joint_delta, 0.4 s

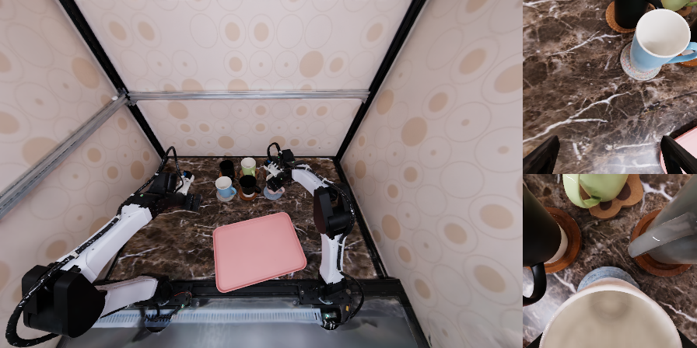R joints 16 119 94 -38 -13 -26, 471 -134 89, 35 33 -88, 70 -72 1, 79. L joints -9 74 55 -36 3 5, 333 244 161, 56 -14 -81, -25 -97 0, 95. Camera -61 -58 798, 64 -1 -77, -1 -100 0

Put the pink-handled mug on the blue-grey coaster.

R502498481516501502516 L497500500502501500501
